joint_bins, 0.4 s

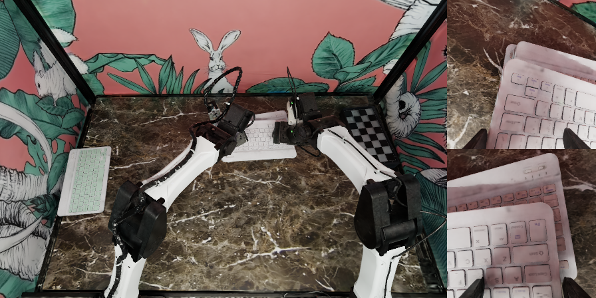R joints 16 121 97 -36 -4 18, 503 -155 98, 45 19 -87, 1 -98 -21, 67. L joints -33 127 110 -41 -18 -53, 482 32 127, 58 -3 -81, 32 -91 26, 66. Camera 38 31 865, 48 2 -88, 0 -100 -2

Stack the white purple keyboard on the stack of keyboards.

123 156 155 125 131 127 186 135 156 159 123 128 136 186
